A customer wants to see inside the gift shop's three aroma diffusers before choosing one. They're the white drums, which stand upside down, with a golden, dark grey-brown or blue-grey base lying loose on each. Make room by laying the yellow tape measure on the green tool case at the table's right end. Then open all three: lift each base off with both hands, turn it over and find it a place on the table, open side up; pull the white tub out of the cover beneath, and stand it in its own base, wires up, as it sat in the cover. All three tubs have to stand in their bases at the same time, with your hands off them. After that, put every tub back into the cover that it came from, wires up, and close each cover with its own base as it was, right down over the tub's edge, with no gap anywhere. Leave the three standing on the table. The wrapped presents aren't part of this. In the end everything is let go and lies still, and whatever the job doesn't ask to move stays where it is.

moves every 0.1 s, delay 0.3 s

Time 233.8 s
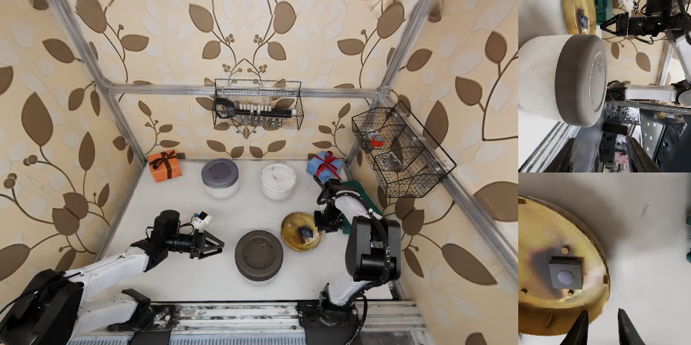C549 R568702349501600499600499491028 L472677320597524499524403496047

R502491511504500501500
R502491511504500501500
R501493509503500501500
R500496504
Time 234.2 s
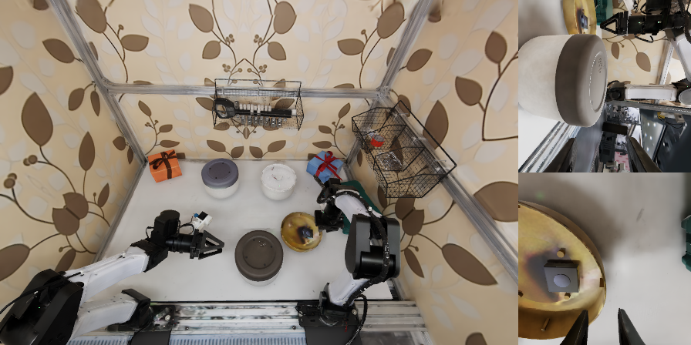C549 R569702349502600499600497491028 L472677320597524499524403496047

hold
hold
hold
R499505502501500501500
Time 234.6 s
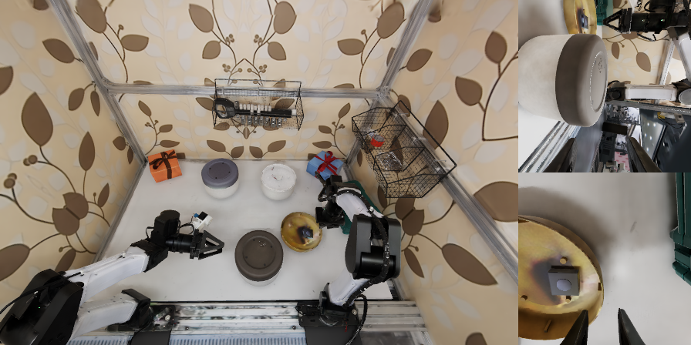C549 R570700352503600502600497491028 L472677320597524499524403497047

R500509506503500501500
R501520505
R500530502
R499533496
R499530496499500500500
